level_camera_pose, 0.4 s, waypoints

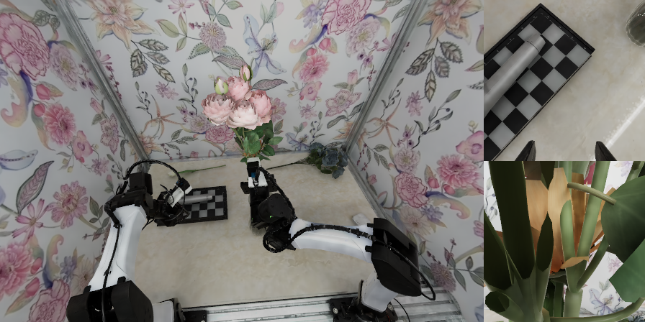R 37 465 434, 0 -22 98, 98 -18 -4, 3. L -235 641 371, 38 83 41, 75 -1 -66, 47. Camera 832, -2 72 69, 100 3 0
R509616358500478598598482496003 L441660343538583541575499434047

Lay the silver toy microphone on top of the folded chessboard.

R511628362503484599598483494000
